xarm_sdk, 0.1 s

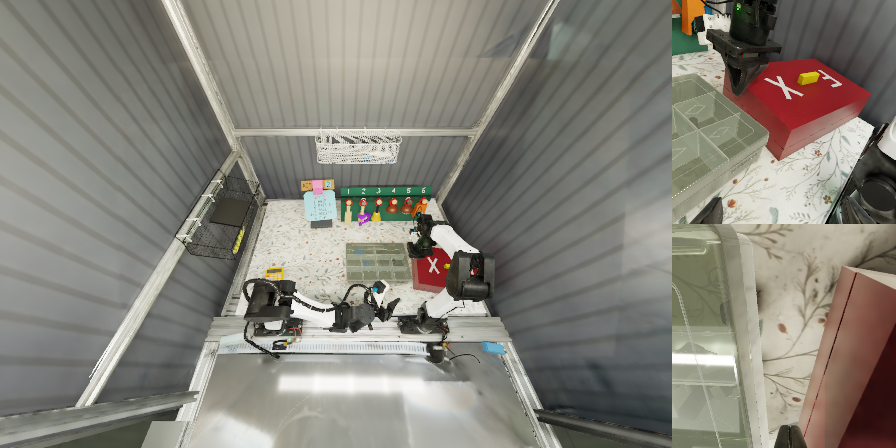R 275 -312 76, 0 7 -100, -2 -100 -7, 0. L 76 -147 164, 55 -82 -18, -77 -58 27, 63. Camera -147 49 897, 61 1 -79, -1 -100 -2
right.set_servo_cartesian([274.5, -312.3, 76.4, -175.8, 0.0, -0.9])
right.set_gripper_position(0)
left.set_servo_cartesian([76.5, -147.4, 164.3, 124.7, -71.1, 0.6])
left.set_gripper_position(571)

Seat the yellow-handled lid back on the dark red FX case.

right.set_servo_cartesian([271.6, -302.5, 57.5, -176.1, 0.6, -0.8])
left.set_servo_cartesian([76.5, -147.4, 164.5, 124.3, -71.1, 0.9])
left.set_gripper_position(561)
